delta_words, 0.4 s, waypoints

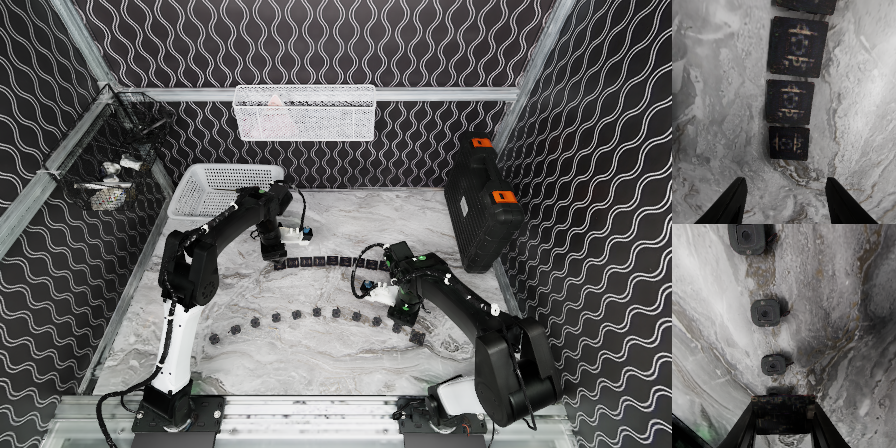R 167 800 340, -1 100 3, 43 -3 90, 37. L -180 816 542, 4 100 2, 21 1 -98, 56. Camera 879, 0 78 63, 100 0 0

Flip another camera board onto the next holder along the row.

R right 3 down 10 near 7 tipnear 3 ccw 2 tipright 3 close 5 L down 8 near 3 tipnear 2 tipleft 3 open 1
